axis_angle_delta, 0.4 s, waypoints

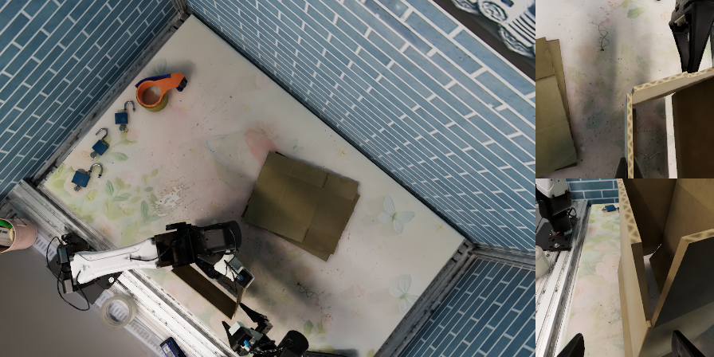R 178 -128 167, 7 93 -36, 100 -9 -2, 60. L 290 -40 227, -4 -57 -82, -100 1 4, 2. Camera 445 -27 1355, 6 5 -100, 62 -79 0

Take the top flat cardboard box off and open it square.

right position: 1.1 1.4 0.5; rotation: -0.87 -0.23 -0.43 3.1; gripper: 6.0
left position: 0.8 -0.2 0.7; rotation: -0.33 -0.92 0.19 2.9; gripper: 0.0
